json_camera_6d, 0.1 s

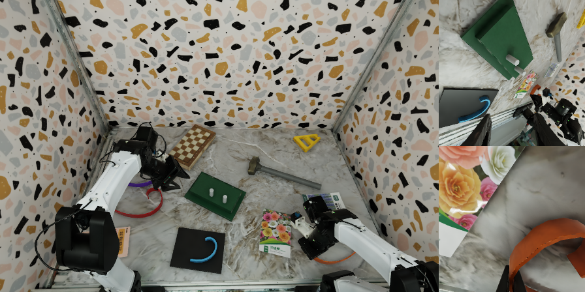R 311 367 840, -4 66 75, 89 -31 32, 5. L -125 118 810, 60 42 68, 69 -71 -17, 45. Camera 882, 4 -65 -76
{"right": {"position": [0.311, 0.367, 0.840], "rotation": [-0.449, -0.678, 0.582, 0.893, -0.315, 0.323], "gripper": 0.005}, "left": {"position": [-0.125, 0.118, 0.810], "rotation": [-0.411, -0.566, 0.715, 0.686, -0.708, -0.167], "gripper": 0.045}}

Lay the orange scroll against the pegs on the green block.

{"right": {"position": [0.311, 0.329, 0.803], "rotation": [-0.444, -0.692, 0.568, 0.895, -0.314, 0.317], "gripper": 0.000}, "left": {"position": [-0.088, 0.120, 0.779], "rotation": [-0.328, -0.306, 0.894, 0.549, -0.832, -0.083], "gripper": 0.044}}
